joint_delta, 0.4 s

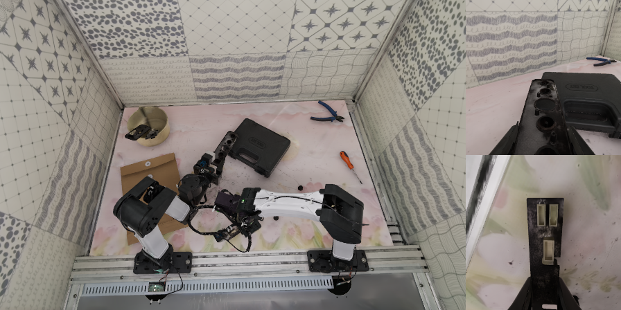R joints 71 105 73 -55 1 -52, 113 18 50, 2 4 -100, 84 54 4, 24. L joints -31 98 17 77 -5 4, 347 115 129, 90 -43 -7, -44 -90 -5, 49. Camera -139 38 977, 51 2 -86, -1 -100 -2

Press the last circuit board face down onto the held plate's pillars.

R469417504441497837483 L500500500500500500475
